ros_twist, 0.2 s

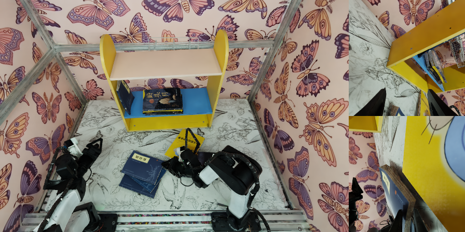R 249 4 35, 37 81 -46, -16 -43 -89, 15. L 301 307 167, 96 -24 -17, 0 -57 82, 59. Camera -130 -55 882, 64 0 -77, -1 -100 -1

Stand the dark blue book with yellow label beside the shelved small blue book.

right_twist: {linear: {x: 0.003, y: -0.001, z: 0.057}, angular: {x: 0.34, y: -0.07, z: -0.05}}
right_gripper: {position: 0.007}
left_twist: {linear: {x: 0.000, y: 0.000, z: 0.000}, angular: {x: 0.00, y: 0.00, z: 0.00}}
left_gripper: {position: 0.060}
